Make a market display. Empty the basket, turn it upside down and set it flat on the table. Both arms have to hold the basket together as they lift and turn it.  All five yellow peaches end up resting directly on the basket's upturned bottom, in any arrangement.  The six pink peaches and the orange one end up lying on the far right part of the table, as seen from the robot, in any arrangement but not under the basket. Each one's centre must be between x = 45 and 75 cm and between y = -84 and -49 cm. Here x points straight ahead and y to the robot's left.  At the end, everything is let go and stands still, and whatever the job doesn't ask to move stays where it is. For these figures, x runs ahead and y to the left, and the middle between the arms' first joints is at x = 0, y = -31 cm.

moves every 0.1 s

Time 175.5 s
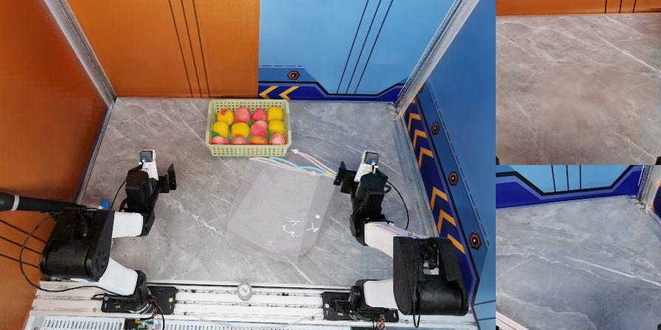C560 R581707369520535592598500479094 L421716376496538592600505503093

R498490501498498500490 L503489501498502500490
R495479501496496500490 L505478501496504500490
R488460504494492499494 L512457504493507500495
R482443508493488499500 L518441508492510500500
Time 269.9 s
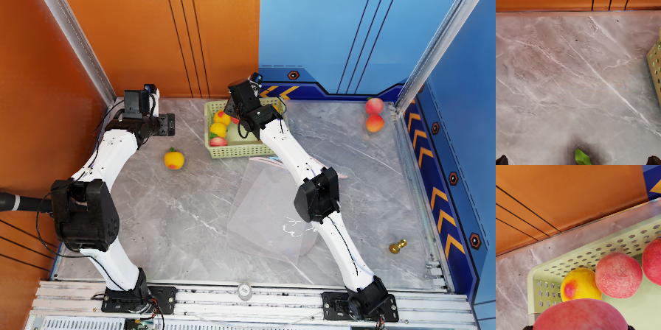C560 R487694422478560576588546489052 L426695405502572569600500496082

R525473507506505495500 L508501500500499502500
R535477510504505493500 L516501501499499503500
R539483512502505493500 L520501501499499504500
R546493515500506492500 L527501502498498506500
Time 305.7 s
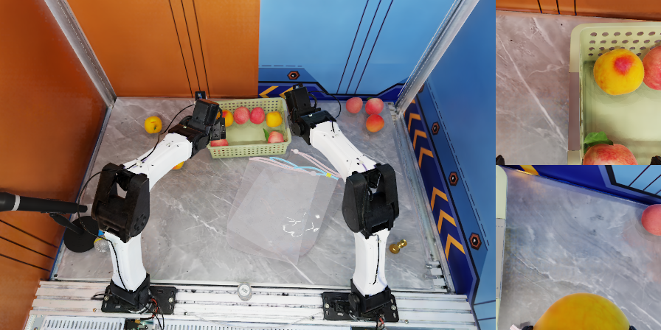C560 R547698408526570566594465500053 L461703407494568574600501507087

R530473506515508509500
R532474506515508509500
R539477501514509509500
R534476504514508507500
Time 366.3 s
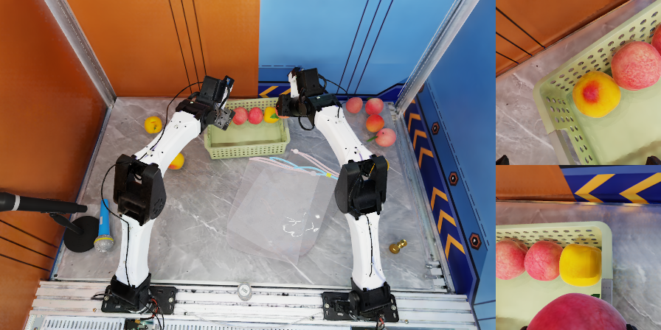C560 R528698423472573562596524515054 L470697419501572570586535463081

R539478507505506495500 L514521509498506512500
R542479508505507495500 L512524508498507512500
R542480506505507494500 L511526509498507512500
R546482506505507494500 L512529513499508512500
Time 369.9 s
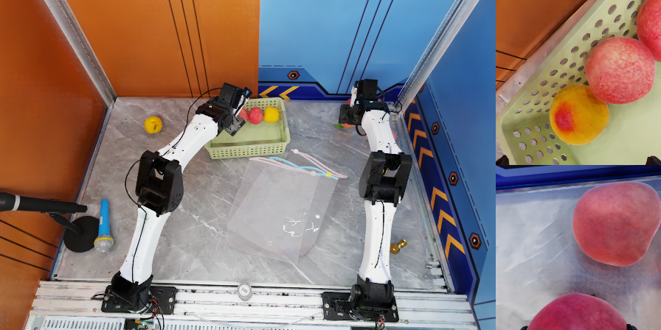C560 R591725433507582557599500488054 L477710424496573568573549452081

R505510497497502500500
R505508497497502499500
R505506497497502499500
R505504497
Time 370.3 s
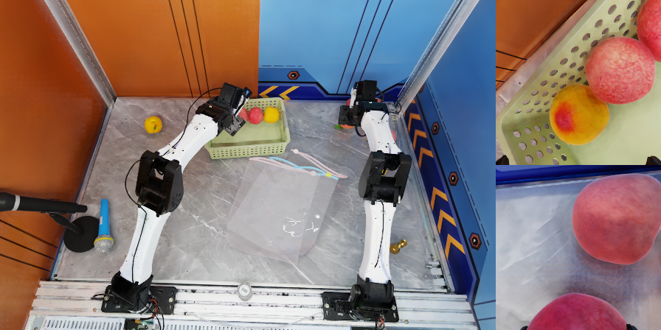C560 R590727433507582556599500488054 L477710424496573568573549452081

R505504497
R505503497
R504503497
R504503497
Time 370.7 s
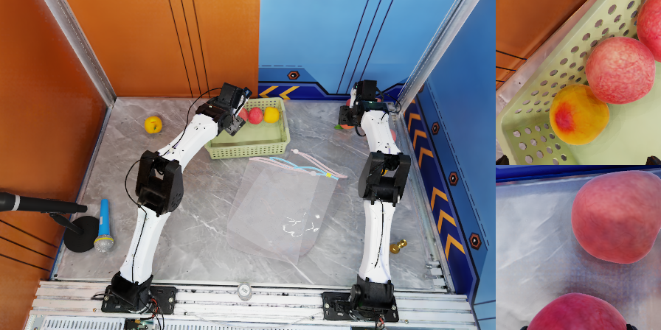C560 R591727433507583556599500488054 L477710424496573568573549452081

R504502498
R503501499
R502500500
hold
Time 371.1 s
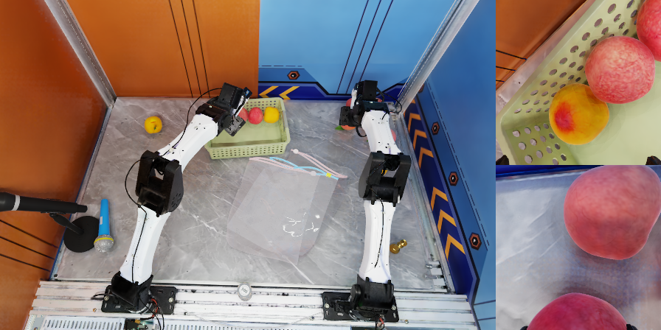C560 R592728432508584554599499487054 L477710424496573568573549452081

hold
hold
R500500500501500501518 L498508506499499499493
R500499500501500501518 L496516512499499499493
R500500500501500501511 L495524519498498499500
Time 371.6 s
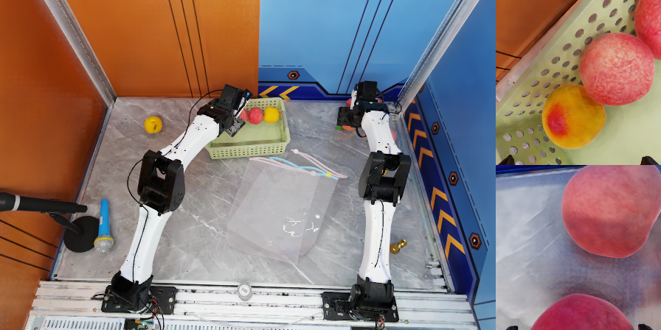C560 R592729432508584554599499487071 L477714425496574567572548451075

R499497501 L495525524498498498500
R499486499 L492518524499498498500
R498477496 L490512520500498497500
R498466494 L491508514
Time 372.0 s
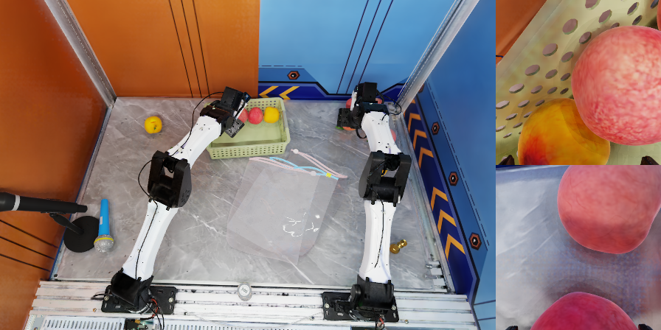C560 R592730431508584553599499487071 L475724431494576564573547451075

R498455493 L494506513
R498441495506499499500 L496506514
R499435498509499499500 L496506514
R499440499509499499500 L497505512
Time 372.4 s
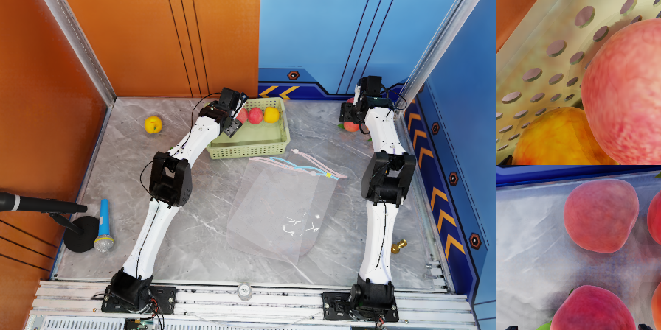C560 R592718431508582556599499487071 L473728434494576564574547452075

R499448499508499499500 L498503508
R498461498506499499500 L501500507
R498469497504499499500 L501498506
R499470497504499499500 L501498505
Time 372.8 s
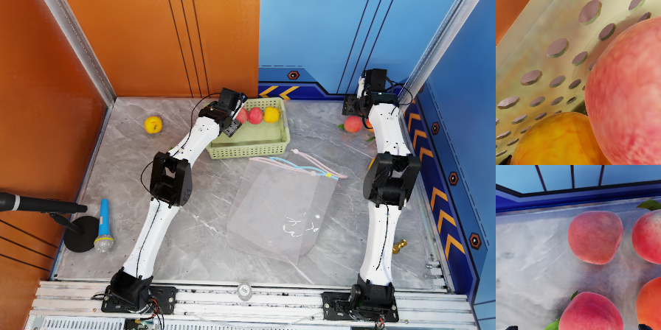C560 R592710431509579560599500487071 L473728435494576565574547452075

R498469497504499499500 L501498505
R498467497505499499500 L501498504
R498467497505499499500 L501498504
R498468498505499500500 L501498503
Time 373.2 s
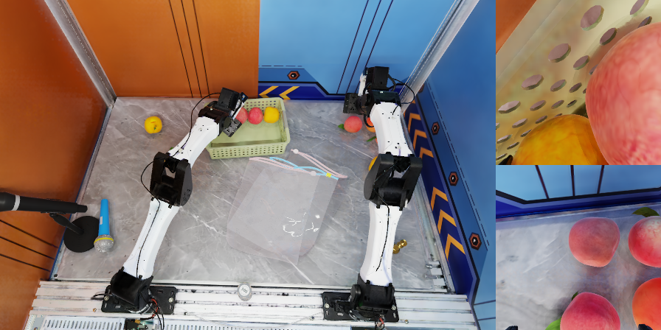C560 R592706431509578562599500487071 L473728435495576565574547452075

R498470498504499500500 L501498503
R498472498504499499500 L500498502
R499473498504499499500
R499474499504499499500
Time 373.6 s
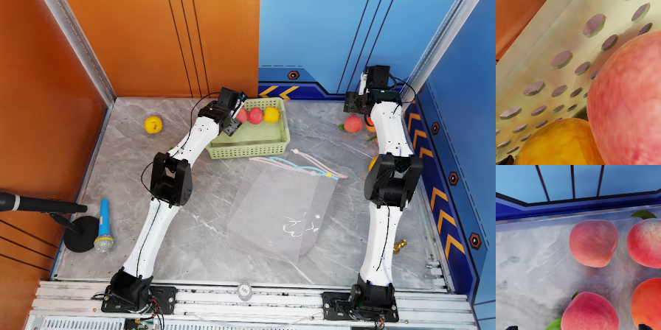C560 R592705431509578562599500487071 L473728436496576565574546452075

R498474499504499499500
R498474499504499499500
R499474499504499500500
R498474499504499500500
R498475499504499499500
R499481500503499499500
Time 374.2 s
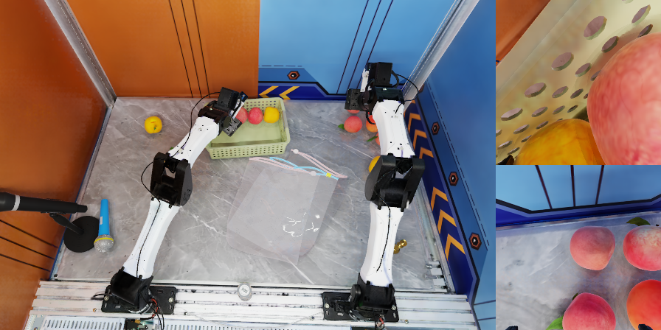C560 R592700431509576564599500487071 L473728436496576565575546452075

R499491500
hold
R499509499
R499509499
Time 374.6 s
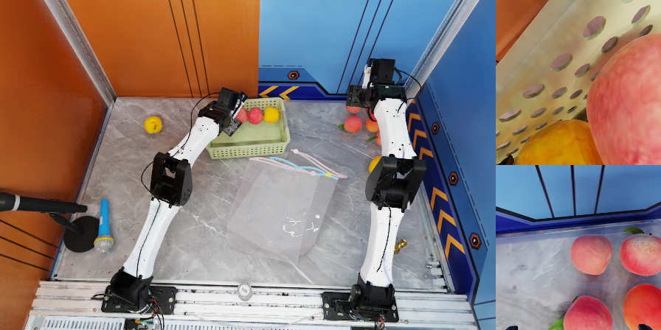C560 R592697431509575566599499487071 L474728436496575566575546452075

R499508500
R499508500
R500507500
R500507500
R500507500
R500507500
R500507500
R500506500
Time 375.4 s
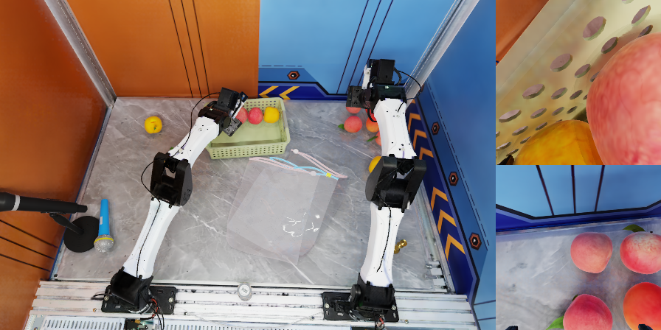C560 R592697430509575565599499487071 L474729436496575566575546452075

R500505501
R500504501
R500504501
R500504501
R500503501
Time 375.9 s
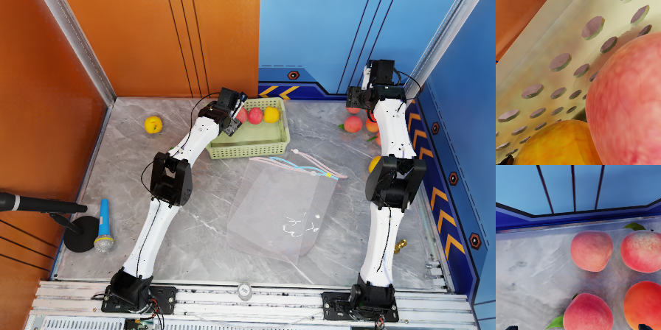C560 R592698430509576565599499487071 L474729436496575566575546452075

R500502501
R500502501
R500502501 L500499499499500500495
R500502501 L500499499499500500495
L500499500500500500492
L500498501500500500492
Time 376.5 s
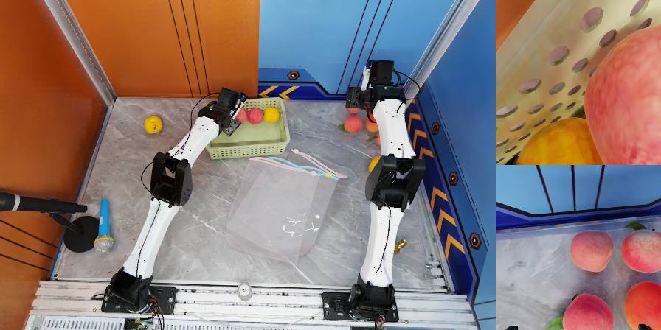C560 R592699430509576565599499487071 L473729435495576565574546451066

L501498501501500500492
L502498501501500500492
L502499502501500500492
L503499502501500500492
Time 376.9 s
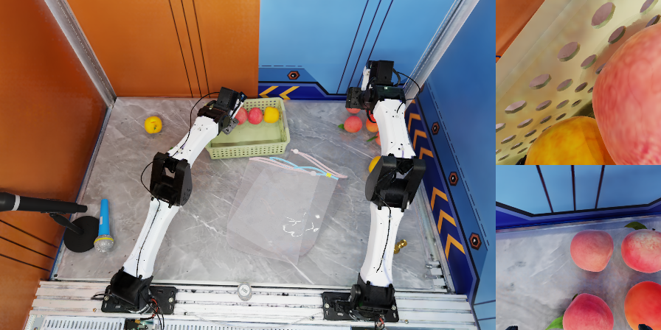C560 R592699430509576565599499487071 L472728435494576565574546452056

L503500501501500499492
L502502502501500499492
L501503502501500500495
L501503502501500500495
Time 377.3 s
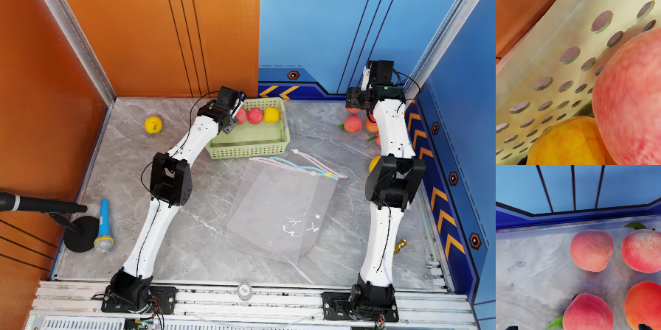C560 R592699430509576565599499487071 L473728435495576565574546451055

L501503502501500500506
L500503502
L500503501
L500503501
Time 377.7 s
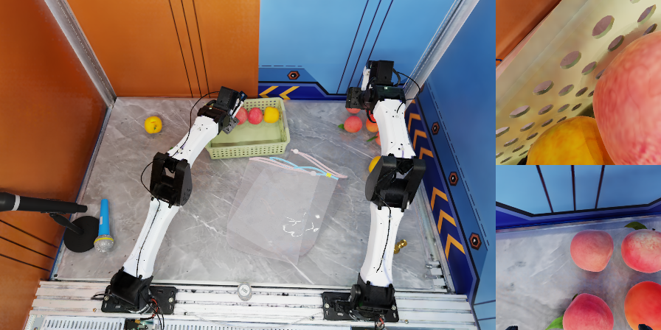C560 R592699430509576565599499487071 L473728436495576565575546452055

L500502500
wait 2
L499502500
L499502500
L499502500
L499502500
L500502500
L500502500
L499502500
L499502500
hold
R491499500501498499506 L498493497
R481497499502496497506 L495484495
R469496499503493495500 L494476493
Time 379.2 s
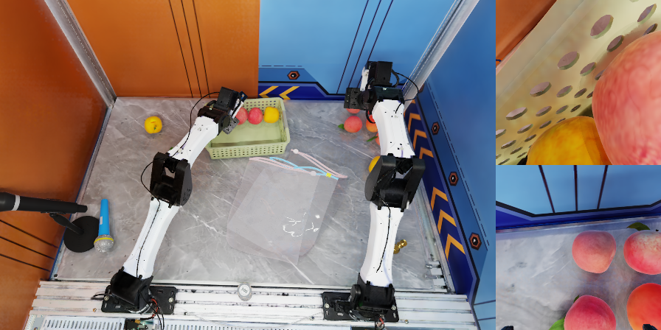C560 R590701431509576564599499489076 L473728436495576565575546452055

R456490497504490493500 L493466491
R459477499507491493500 L493463490
R461467500510491493500 L493457491
R464466501511491492500 L493452492502500499500
